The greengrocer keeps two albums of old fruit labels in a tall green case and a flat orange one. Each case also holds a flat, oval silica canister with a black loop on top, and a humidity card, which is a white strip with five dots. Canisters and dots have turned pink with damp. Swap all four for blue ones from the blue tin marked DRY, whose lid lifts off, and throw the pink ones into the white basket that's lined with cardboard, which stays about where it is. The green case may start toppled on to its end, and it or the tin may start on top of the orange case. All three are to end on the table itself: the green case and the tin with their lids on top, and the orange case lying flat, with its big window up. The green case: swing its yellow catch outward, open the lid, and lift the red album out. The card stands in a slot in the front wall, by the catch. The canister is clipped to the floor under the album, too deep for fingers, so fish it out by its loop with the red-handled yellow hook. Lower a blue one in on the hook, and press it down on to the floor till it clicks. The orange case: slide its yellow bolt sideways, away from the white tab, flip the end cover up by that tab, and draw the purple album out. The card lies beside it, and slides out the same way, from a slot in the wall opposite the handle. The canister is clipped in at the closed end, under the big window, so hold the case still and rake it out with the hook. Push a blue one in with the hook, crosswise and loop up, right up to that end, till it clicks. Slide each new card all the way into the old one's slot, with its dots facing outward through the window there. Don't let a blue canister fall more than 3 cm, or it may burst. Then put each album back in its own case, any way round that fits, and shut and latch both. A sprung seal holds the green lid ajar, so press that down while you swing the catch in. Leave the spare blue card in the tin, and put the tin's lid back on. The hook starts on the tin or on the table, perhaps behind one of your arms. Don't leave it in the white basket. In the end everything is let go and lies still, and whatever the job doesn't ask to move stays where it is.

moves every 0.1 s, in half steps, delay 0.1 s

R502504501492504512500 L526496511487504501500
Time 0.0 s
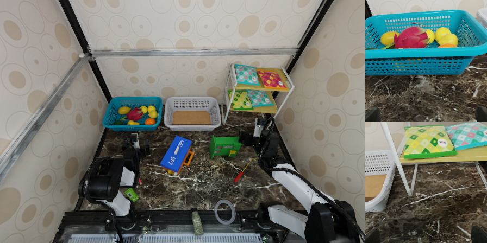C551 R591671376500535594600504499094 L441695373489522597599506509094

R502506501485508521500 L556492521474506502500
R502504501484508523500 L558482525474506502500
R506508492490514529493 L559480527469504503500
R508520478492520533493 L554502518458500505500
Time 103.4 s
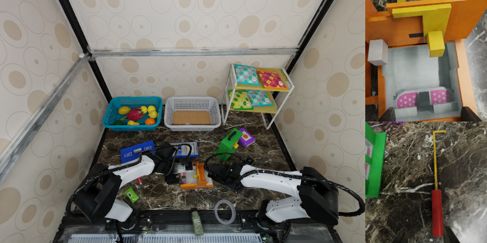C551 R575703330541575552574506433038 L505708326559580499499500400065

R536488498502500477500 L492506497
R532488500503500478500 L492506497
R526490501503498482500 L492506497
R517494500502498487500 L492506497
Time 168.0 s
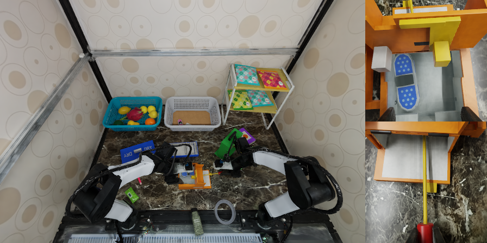C551 R555713333442581494487498599016 L505708326559581500499500400065

L495506497
L495506497
L493506495
L495506497
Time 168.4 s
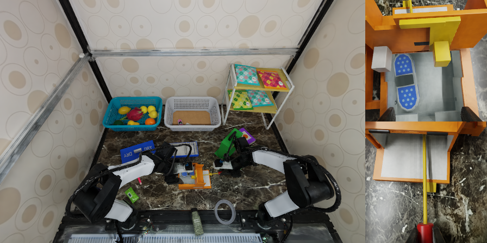C551 R555713333442581493487500599016 L505708326559581500499500400065

R494500498499498497490 L495506497
R485500494 L495506497
R481500492 L493506495
R482502487 L495506497
R486502488 L495506497
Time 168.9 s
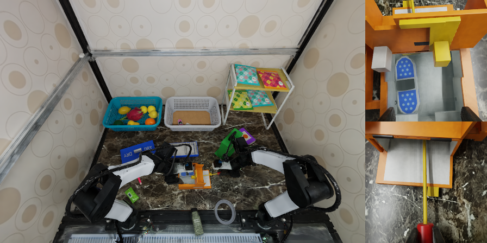C551 R553713332442581491486500599016 L505708326559581500499500400065

R488502489 L493506495
R490502486 L495506497
R491502482 L493506495
R492502477 L493506495
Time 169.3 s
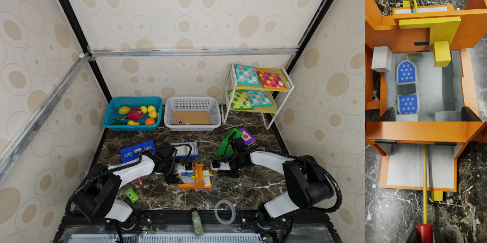C551 R552713331444582491487502599016 L505708326559581500499500400065

R490502476 L495506497
R488500482502500501490 L495506497
R489498488503502502490 L493506495
R488498492 L493506495
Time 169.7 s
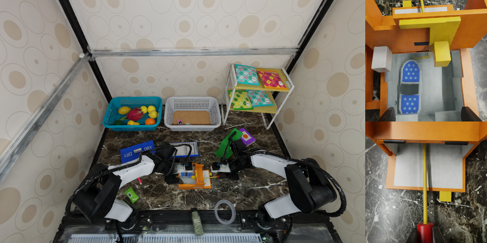C551 R552714329445583491488503599016 L505708326559581500499500400065

R488498492 L493506495
R489498495 L495506497
R489498495505498503490 L495506497
R490498498504498505490 L493506495
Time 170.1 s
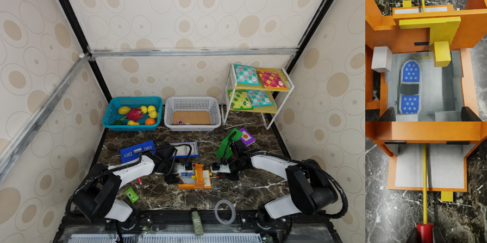C551 R552714328445583492489503599016 L505708326559581500499500400065

R490498498 L495506497
R490498498 L495506497
R490498498 L495506497
R490498498 L495506497
